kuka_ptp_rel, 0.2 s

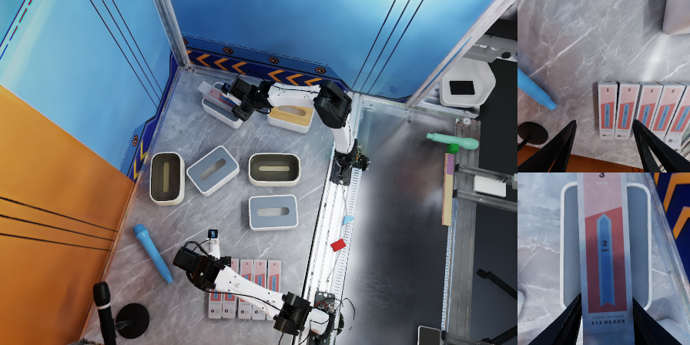R joints -11 112 82 -35 5 8, 451 -412 77, 42 -17 -89, -36 -93 1, 55. L joints -14 119 113 -78 5 67, 406 195 138, 8 -9 -99, -98 -17 -6, 76. Camera 250 190 1299, 6 -28 -96, -98 -20 0

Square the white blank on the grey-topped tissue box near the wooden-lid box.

R: PTP_REL {A1 -0.07, A2 0.03, A3 -0.25, A4 0.26, A5 -0.05, A6 -0.02}
R: GRIP(53.0)
L: GRIP(75.8)
